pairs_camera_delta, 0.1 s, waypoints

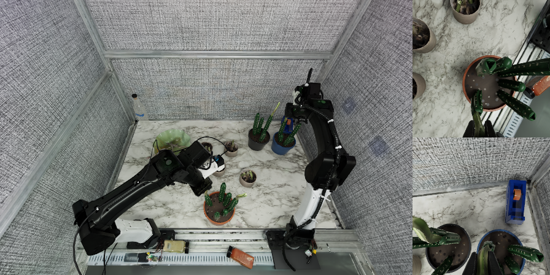R 427 -128 881, 3 -5 100, 99 12 -2, 11. L 6 186 659, 47 49 74, 50 54 -68, 11. Camera 876, 1 -64 -77

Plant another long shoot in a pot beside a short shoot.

R: position x=+0 y=-5 z=-20 rotation rx=+0.8 ry=+0.0 rz=-0.2 grip=-5 | L: position x=-5 y=-9 z=-18 rotation rx=+0.5 ry=+0.9 rz=-0.3 grip=-3
